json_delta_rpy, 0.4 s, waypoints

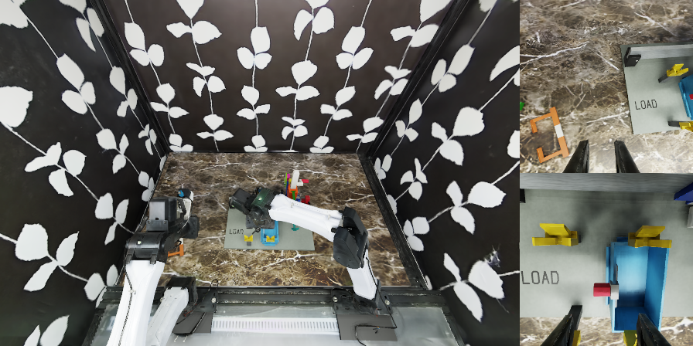R 249 54 119, 28 -1 -96, 0 -100 1, 51. L 204 284 224, 64 -12 -76, -10 -99 8, 21. Camera -124 59 883, 63 0 -77, 1 -100 1

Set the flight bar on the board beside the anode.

{"right": {"grip": 0.56}, "left": {"position": {"x": 7.3, "y": 44.4, "z": -29.2}, "rotation": {"roll": -8.8, "pitch": 14.8, "yaw": 25.0}, "grip": 0.22}}
